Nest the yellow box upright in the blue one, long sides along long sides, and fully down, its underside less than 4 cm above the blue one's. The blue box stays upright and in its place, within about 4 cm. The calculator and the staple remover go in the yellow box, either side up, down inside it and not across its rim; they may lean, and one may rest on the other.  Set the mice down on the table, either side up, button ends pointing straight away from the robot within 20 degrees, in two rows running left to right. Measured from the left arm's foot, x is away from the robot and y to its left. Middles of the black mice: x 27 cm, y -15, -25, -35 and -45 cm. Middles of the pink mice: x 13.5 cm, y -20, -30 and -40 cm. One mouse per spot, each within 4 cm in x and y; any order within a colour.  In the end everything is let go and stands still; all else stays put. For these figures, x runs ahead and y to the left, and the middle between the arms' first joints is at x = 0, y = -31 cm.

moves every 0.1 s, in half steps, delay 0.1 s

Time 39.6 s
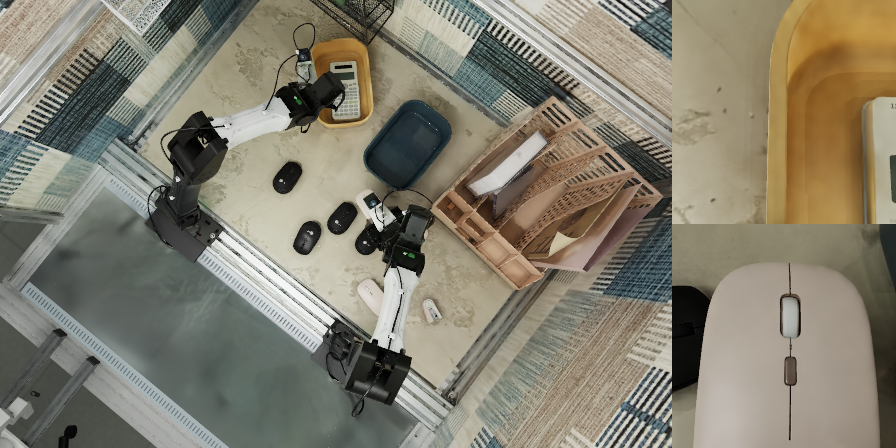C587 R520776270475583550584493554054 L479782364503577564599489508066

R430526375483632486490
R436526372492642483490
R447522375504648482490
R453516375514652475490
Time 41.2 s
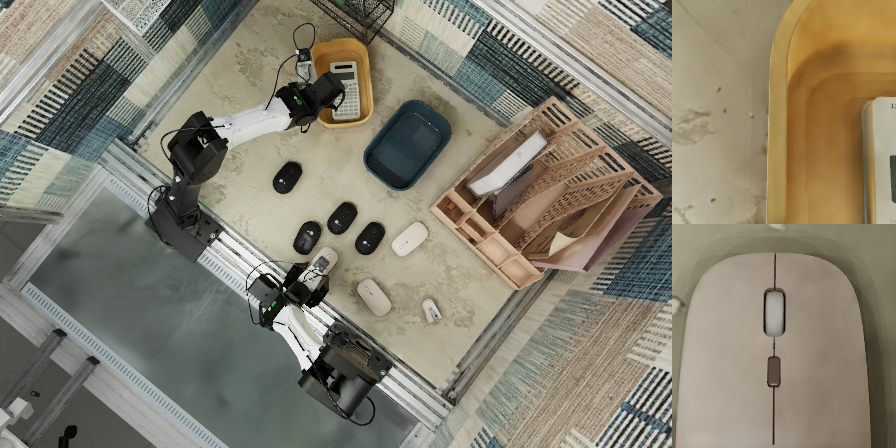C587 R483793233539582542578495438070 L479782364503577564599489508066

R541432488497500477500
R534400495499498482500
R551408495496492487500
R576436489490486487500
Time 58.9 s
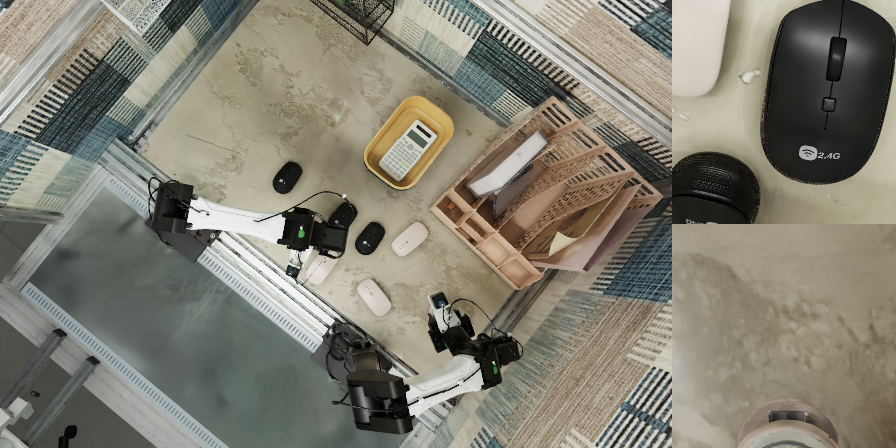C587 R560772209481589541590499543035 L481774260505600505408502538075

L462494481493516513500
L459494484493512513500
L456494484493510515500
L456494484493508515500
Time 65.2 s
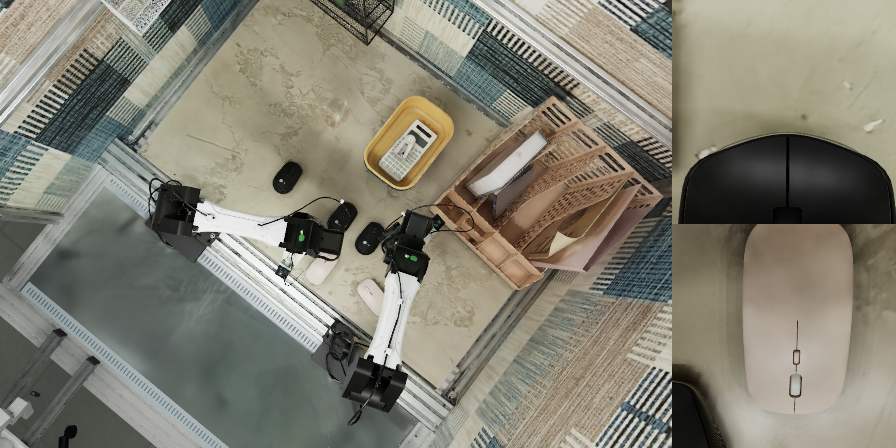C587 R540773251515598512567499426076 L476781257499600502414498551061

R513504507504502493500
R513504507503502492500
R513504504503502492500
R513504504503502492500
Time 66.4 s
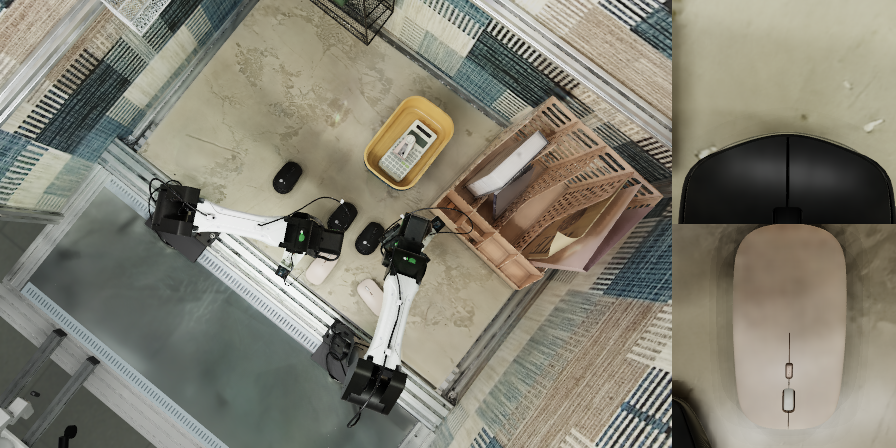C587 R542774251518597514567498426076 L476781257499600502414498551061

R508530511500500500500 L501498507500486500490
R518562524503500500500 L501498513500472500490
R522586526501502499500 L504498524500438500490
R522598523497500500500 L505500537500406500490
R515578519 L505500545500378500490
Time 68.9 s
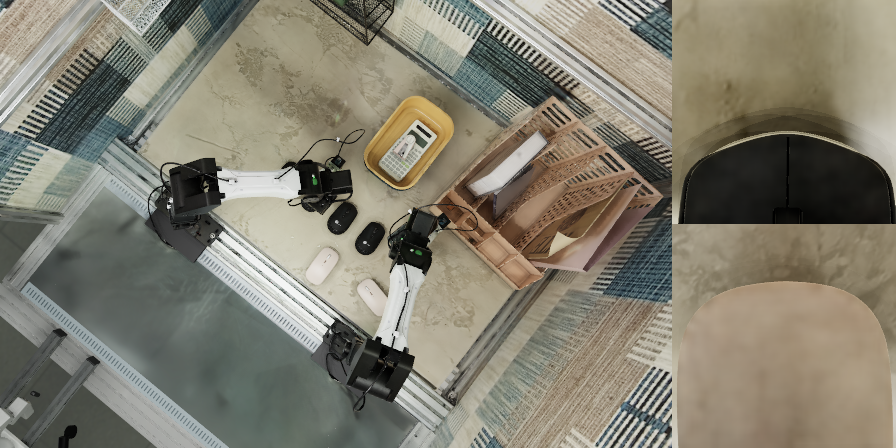C587 R546782254519597513564498423055 L480792287501600499577499436061

R500490508 L477540500497494511514
R500490508 L473516498497496514512
R501494507 L469494497497496517500
L469446497497496514520
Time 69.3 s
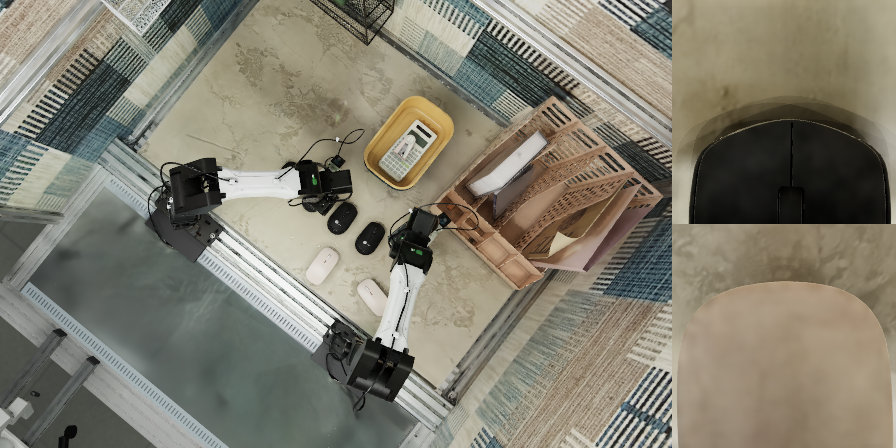C587 R547781255519597513564498424055 L480792287500600499578499437073

L477402500498496510519
L479390518500490503511
L471394534499484499500
L437444570499468501500
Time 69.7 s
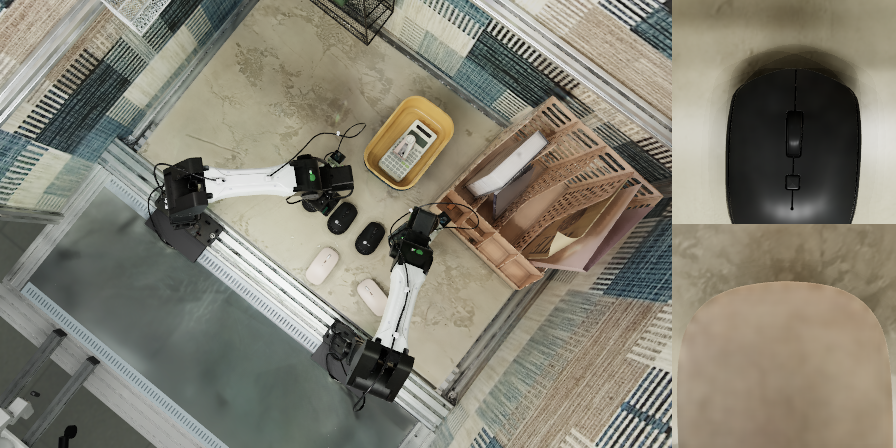C587 R547780255519597513565497424055 L480778288501600499579499438092

L410488597499454507500
L390514619497446508500
L383520626496442510500
L393516622497446506500
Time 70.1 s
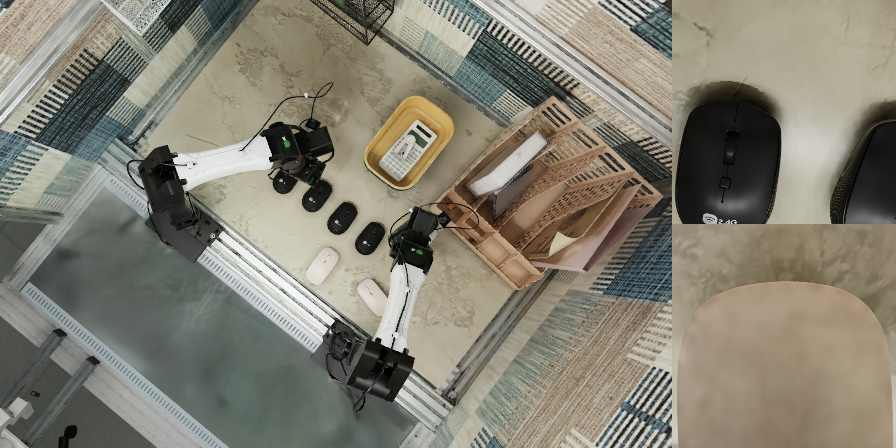C587 R547780255519597513565497424055 L467772305502600499591498459092

L403512612497450503500
L431508576497466503500
L456506546497480503500
L480506514497492503500
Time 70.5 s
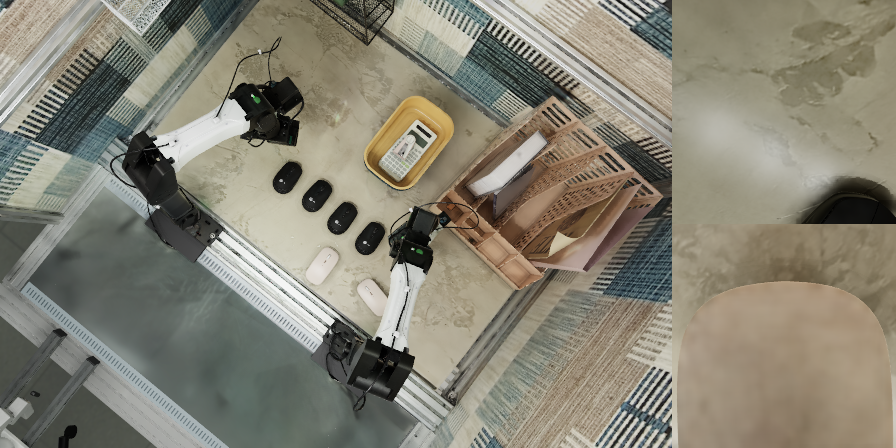C587 R547781255519597513565497424055 L453772324501600499599499487092

L492506500
L496506496
L496506496
L496506496
L496506496
L496506496
L497506497
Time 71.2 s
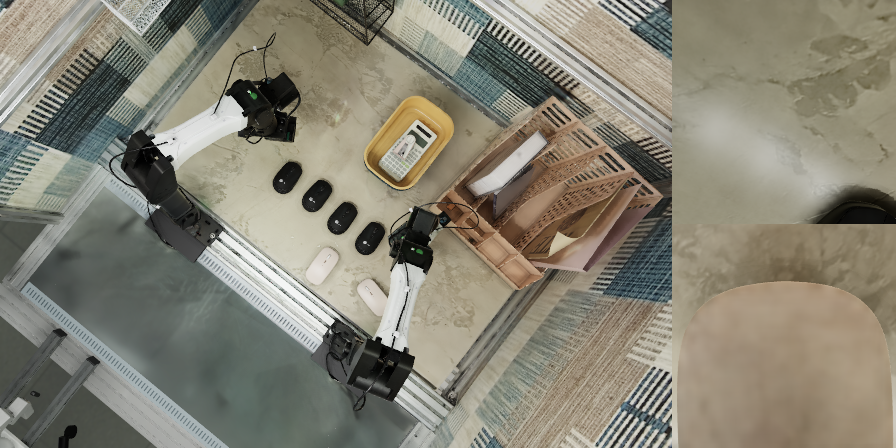C587 R547781255519597513565497424055 L452772325501600499599499489092

L497506497
L497506497
L499506499
L499506499
L499506499
L499506499
L499506499
L499506499
L499506499
R482490498496488501490 L499504499
R468480495490476501490 L499504499
R439484498482446501490 L499504499
R412490499473420501490
R390504496466394503490
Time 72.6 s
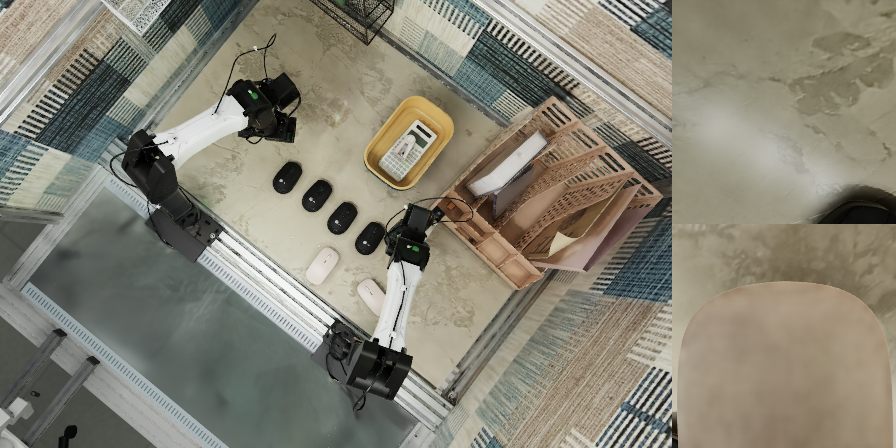C587 R542778257517598512575495434055 L451773325500600498599500488092

R380512495460380502490
R378512493462372504490
R380508492463368505490
R380502492466366508490
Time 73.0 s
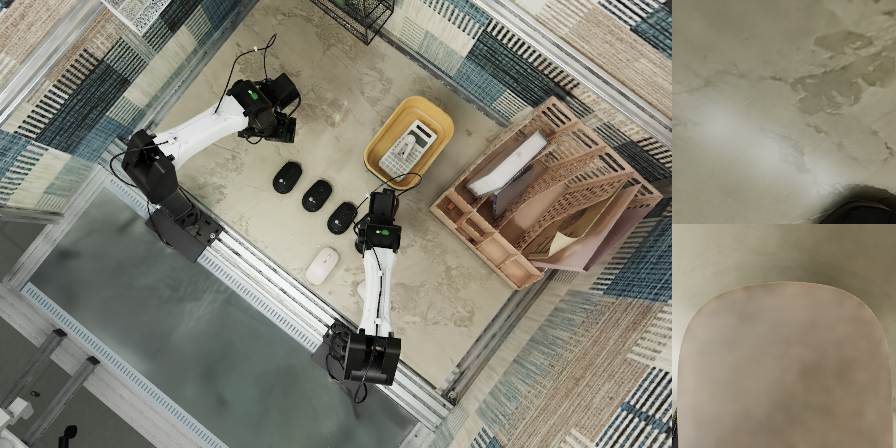C587 R523779260511599506599490488055 L451773325500600498599500488092

R381500490469364511490
R380500489470364512490
R381500488472362514490
R381502485473362518490
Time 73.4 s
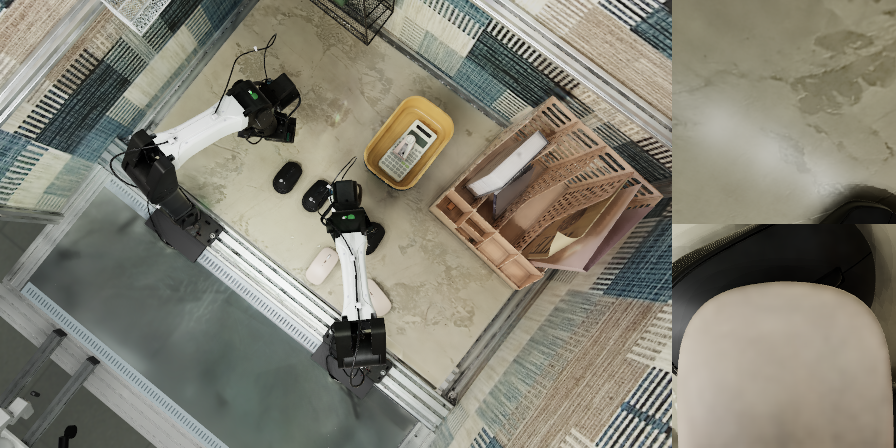C587 R503779264506600501585494553055 L451773325500600498599500488092

R381502485474362520490
R383502481474362522490
R383500481477360525490
R383500478479360527490
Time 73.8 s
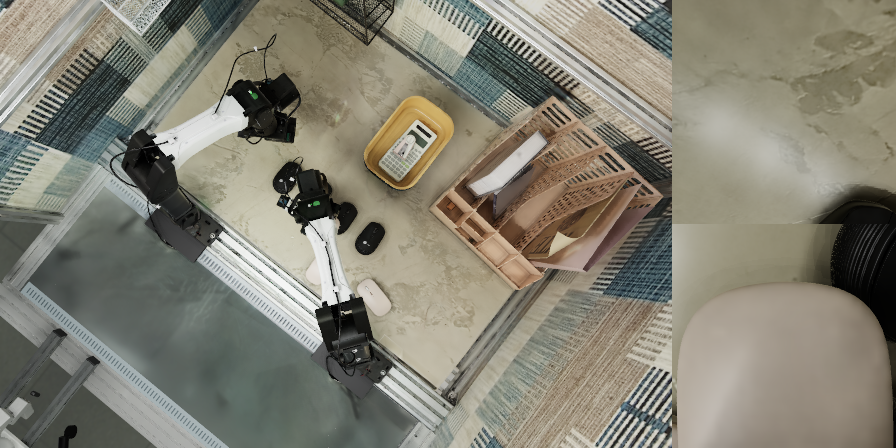C587 R483779267499600496532504595055 L451773325500600498599500488092

R384500476480360528490
R383502478483362531490
R383506481487362532490
R398532485493378530490
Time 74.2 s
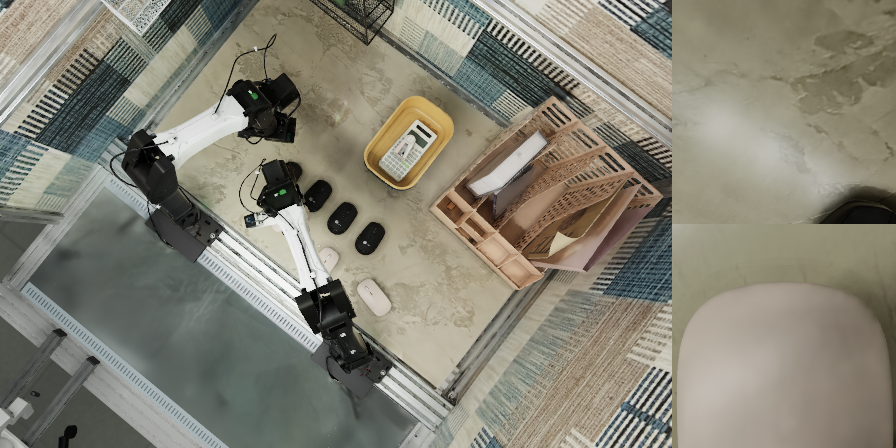C587 R463779271491599491465505594055 L451773325500600498599500488092

R412556488496394527490
R449576477491426517490
R475586474490452510490
R493566470489472506490
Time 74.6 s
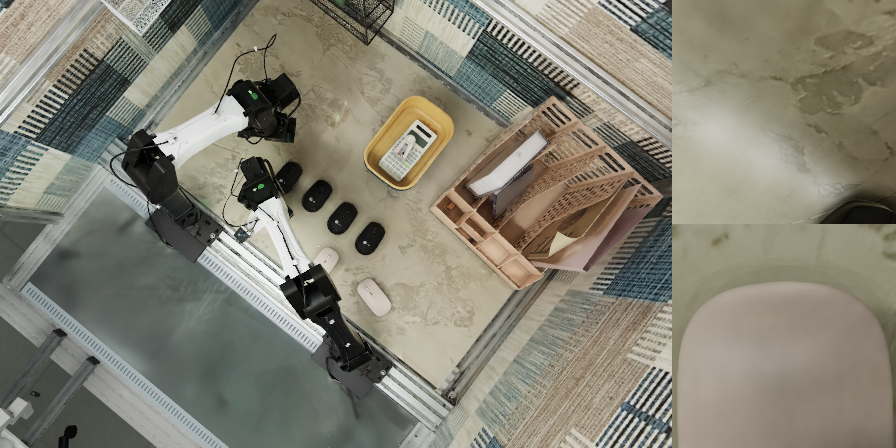C587 R450786272486598486427499569055 L451773325500600498599500488092

R500552466487484501490
R502538467487490501490
R503534466486494500490
R505526462484496498516
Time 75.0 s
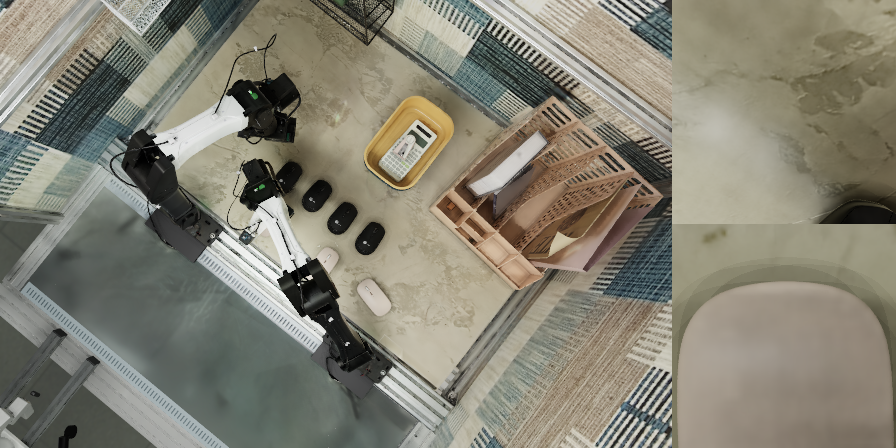C587 R450793272485598486421497561055 L451773325500600498599500488092

R507524459483496497516
R512500455479496496512
R512472452479496496500
R510424456482498496515
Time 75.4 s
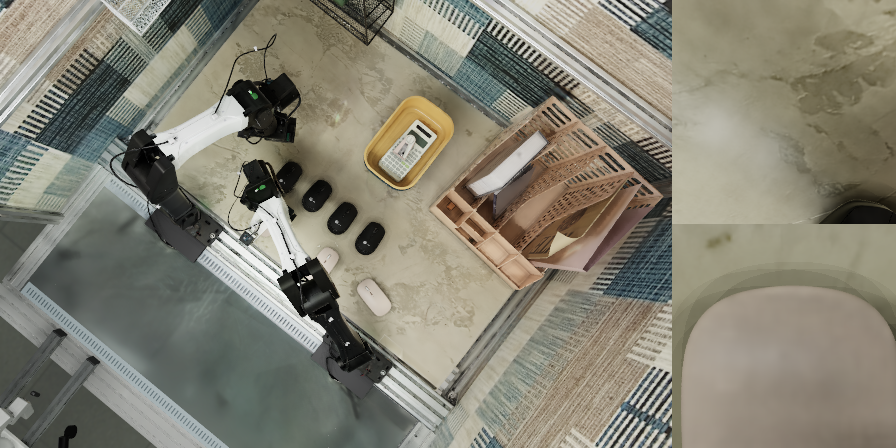C587 R450794271485598484421498561070 L451773325500600498599500488092

R507384465486500497515
R529386463493516496508
R556406454497534491500
R607446412493566484500
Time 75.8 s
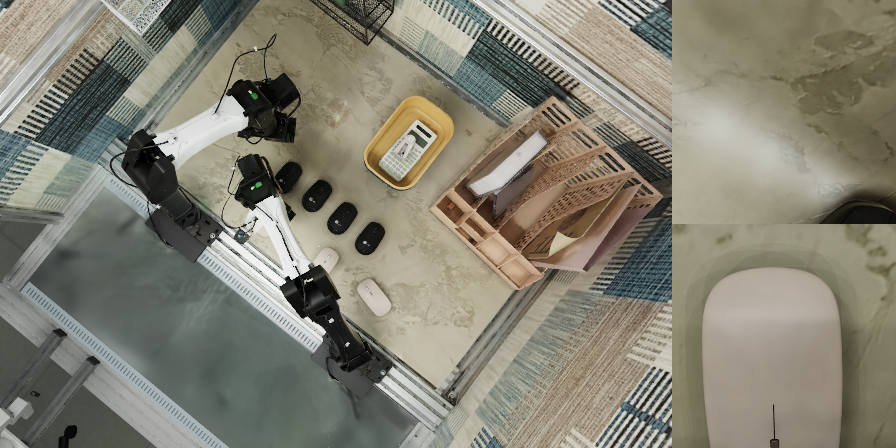C587 R450781272484598487422496562084 L451773325500600498599500488092

R640470394493592479500
R665484380495614474500
R667488381499624473500
R664492376500630475500
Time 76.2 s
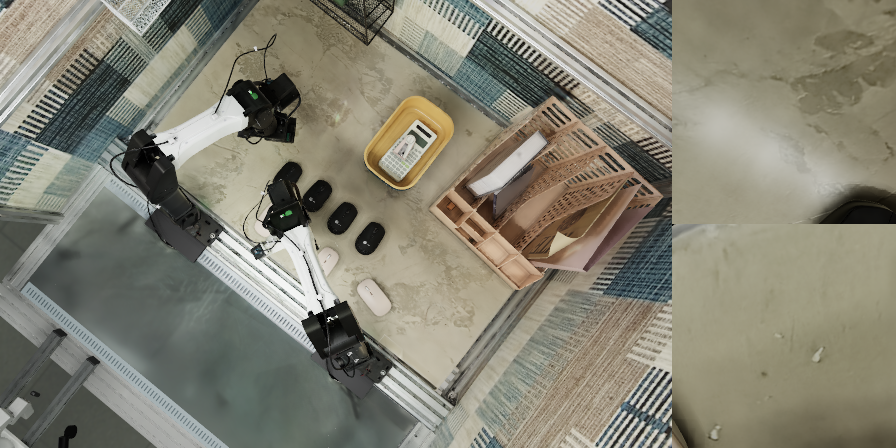C587 R471776254489599488454506589084 L451773325500600498599500488092

R664498370500632475500
R661500367500632477500
R660502363499632479500
R647504367497622483500
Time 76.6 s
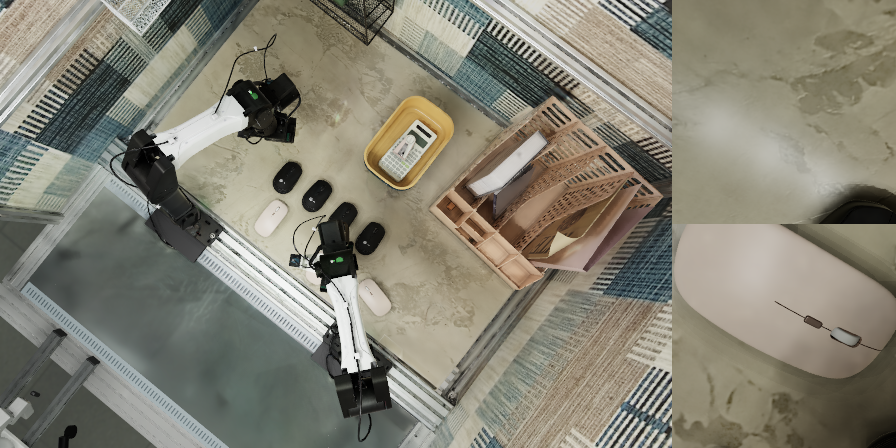C587 R495775237494600495511506599084 L451773325500600498599500488092

R633508370497614486500
R594506396494584491500
R560504424494556497500
R523504452493528501500
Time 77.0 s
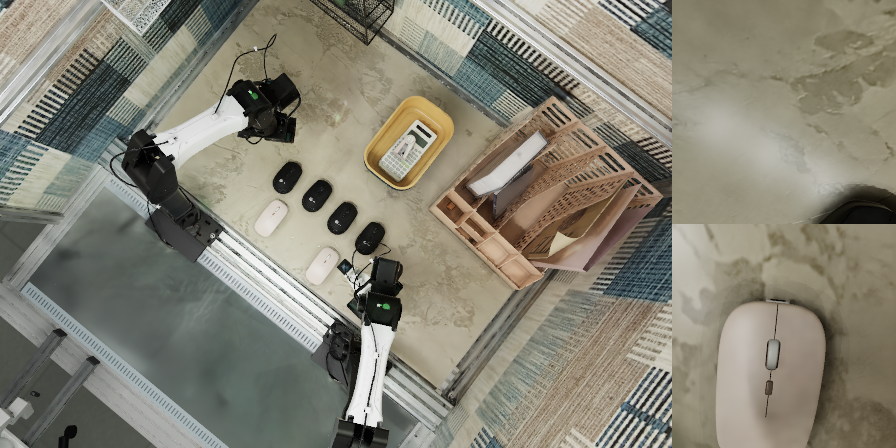C587 R521774221501600504571496570084 L451773325500600498599500488092

R503510463491512503500
R492512466490504504500
R490512467490502504500
R490512467490502504500
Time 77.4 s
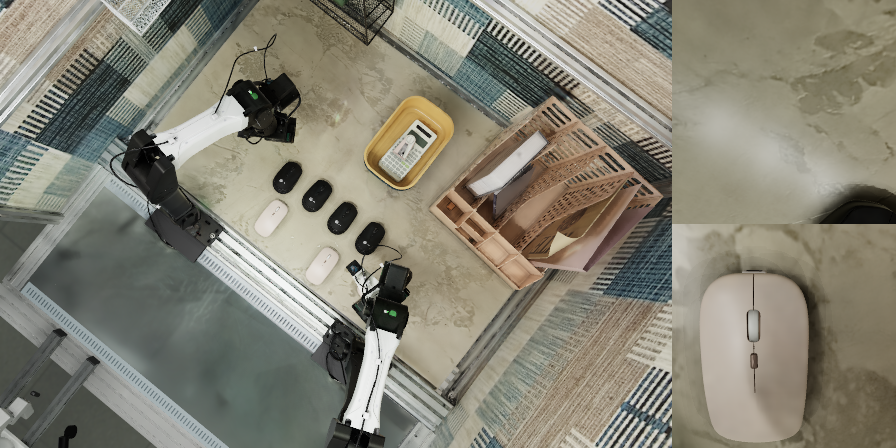C587 R523773220502600505575495565084 L451773325500600498599500488092

R490512467490502504500
R490508473491502503500
R493504484494502503500
R496502493
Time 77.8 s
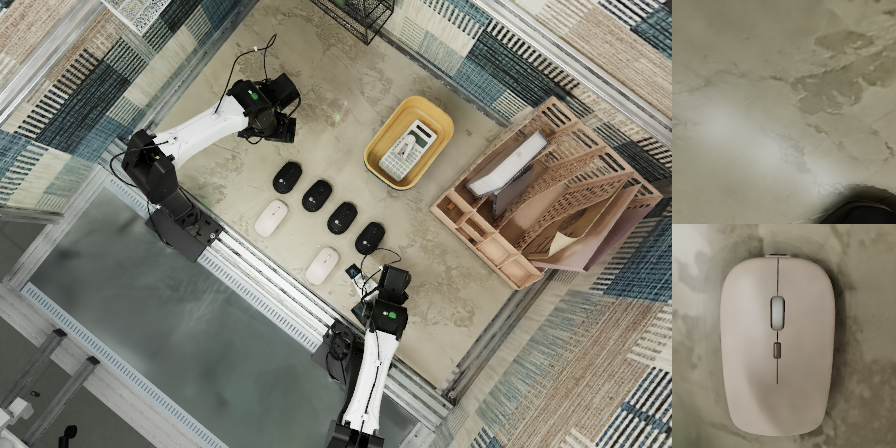C587 R522774216501600501576498565084 L451773325500600498599500488092

R497502497
hold
hold
hold
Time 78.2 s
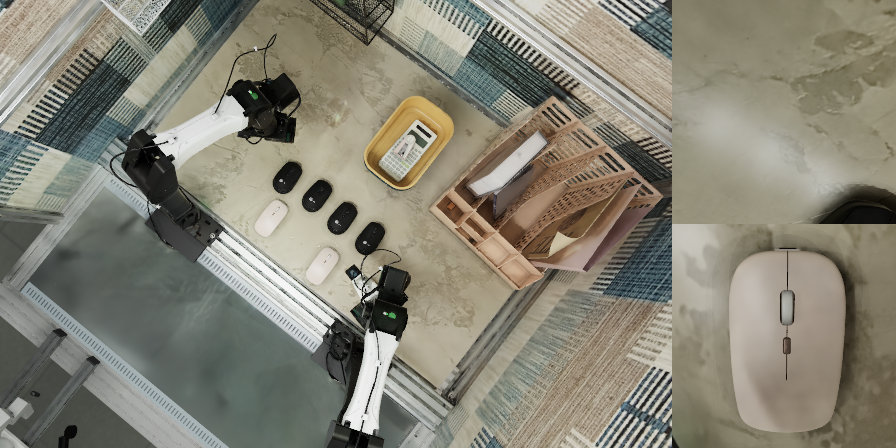C587 R522774216501600500576499565084 L451773325500600498599500488092

hold
R503528514504500499500
R507556527511502497500
R505580526509504497500
R505586526507504499500
R505568526507502499500
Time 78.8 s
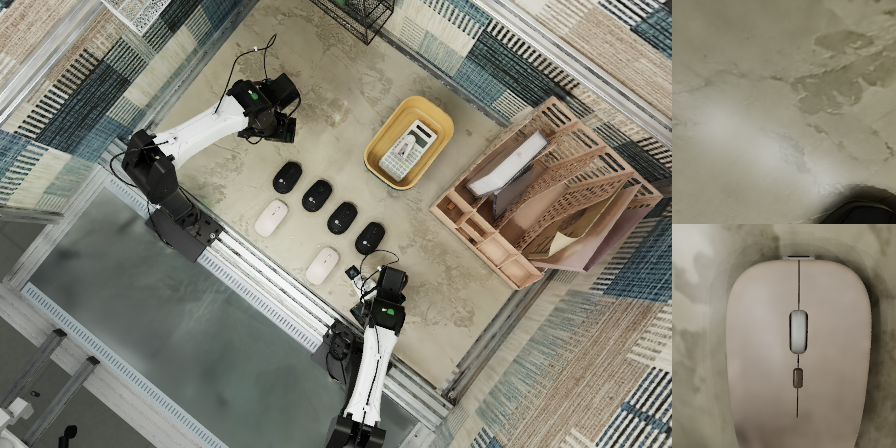C587 R522784214500600498577501563084 L451773325500600498599500488092

R507550524509502497500
R507534524511500497500
R507530521509500497500
R505526517507500499500
